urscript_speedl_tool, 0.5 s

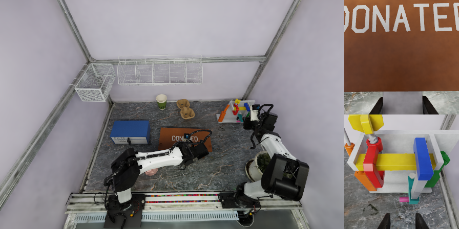R 460 705 537, -2 51 86, 100 0 2, 28. L 68 779 339, 2 86 51, 100 1 -6, 40. Camera 888, -1 77 63, 100 1 0

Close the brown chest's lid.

speedl(in_tool([0.000, 0.000, 0.000, 0.00, 0.00, 0.00]), a=5) # right
rq_move(177) # right
speedl(in_tool([-0.004, -0.002, 0.003, 0.01, -0.02, 0.00]), a=5) # left
rq_move(151) # left
